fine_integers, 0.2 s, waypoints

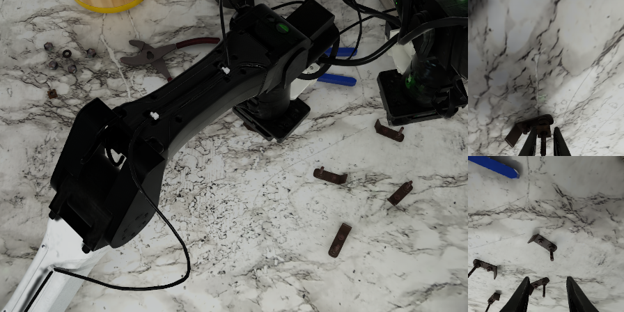R 349 -221 79, 0 0 -100, 19 -98 0, 37. L 354 -25 23, -1 -1 -100, -67 -74 2, 16. Camera -1 9 858, 35 2 -94, 1 -100 -1
34937,-22078,7855,-31246,-3049,-4,3700,35403,-2518,2347,29146,-11266,-69,1635

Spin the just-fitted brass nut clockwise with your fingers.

34888,-22486,6119,-31312,-2881,-42,3820,35421,-2522,2766,29215,-11341,-144,2024
